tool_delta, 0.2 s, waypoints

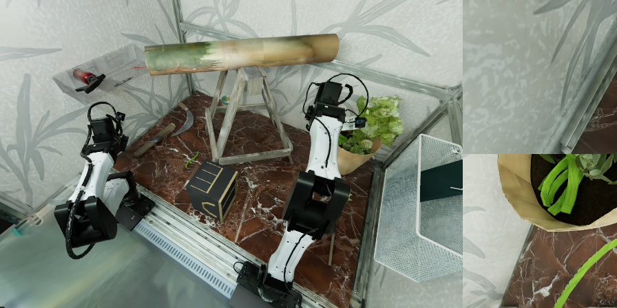R 340 513 532, 49 70 52, -4 62 -79, 5. L -499 631 596, -42 53 74, 84 54 9, 22. Camera 782, 0 78 62, 100 0 0

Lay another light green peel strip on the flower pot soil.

R561485534506516526495 L500500500500500500500
